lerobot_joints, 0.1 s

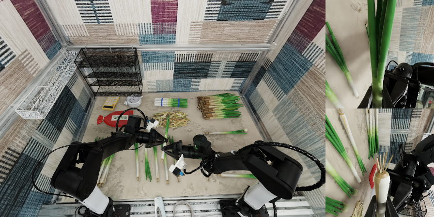R joints 42 97 29 55 -34 -98, 241 38 124, 22 96 -19, 5 19 98, 13. L joints -20 97 49 0 63 -42, 288 38 124, -3 -94 -35, -5 -35 94, 13. Camera -45 51 798, 63 -1 -78, -4 -100 -1
{"right_j1.pos": 42.5, "right_j2.pos": 97.1, "right_j3.pos": 29.2, "right_j4.pos": 54.7, "right_j5.pos": -34.4, "right_j6.pos": -98.1, "right_grip.pos": 14, "left_j1.pos": -20.3, "left_j2.pos": 96.8, "left_j3.pos": 49.1, "left_j4.pos": -0.2, "left_j5.pos": 62.5, "left_j6.pos": -42.2, "left_grip.pos": 14}

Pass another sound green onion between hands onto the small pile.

{"right_j1.pos": 42.2, "right_j2.pos": 96.4, "right_j3.pos": 28.6, "right_j4.pos": 54.3, "right_j5.pos": -34.7, "right_j6.pos": -98.2, "right_grip.pos": 39, "left_j1.pos": -20.1, "left_j2.pos": 96.4, "left_j3.pos": 49.2, "left_j4.pos": -0.6, "left_j5.pos": 62.2, "left_j6.pos": -41.7, "left_grip.pos": 12}
